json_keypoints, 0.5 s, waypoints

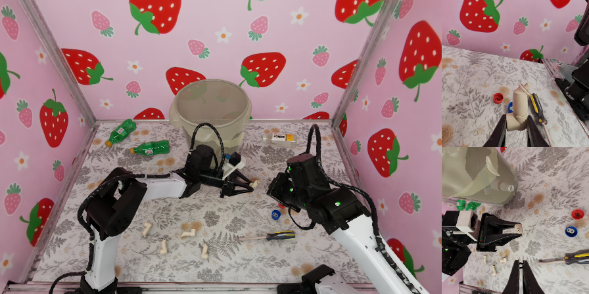R 235 -189 239, 62 32 -72, -26 -78 -57, 6. L 296 -131 146, -17 -97 -20, -96 12 24, 23. Camera -146 -43 875, 64 0 -76, -1 -100 -1
{"right": {"points": [161.0, -227.1, 325.4, 238.5, -178.7, 246.5, 231.8, -199.4, 231.6]}, "left": {"points": [316.7, -15.7, 170.3, 275.9, -129.0, 151.6, 316.9, -134.0, 141.2]}}

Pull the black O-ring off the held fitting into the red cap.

{"right": {"points": [160.3, -228.4, 327.5, 237.4, -181.4, 247.7, 231.8, -198.5, 235.3]}, "left": {"points": [317.9, -15.7, 171.3, 280.5, -129.3, 152.2, 311.9, -133.6, 144.4]}}
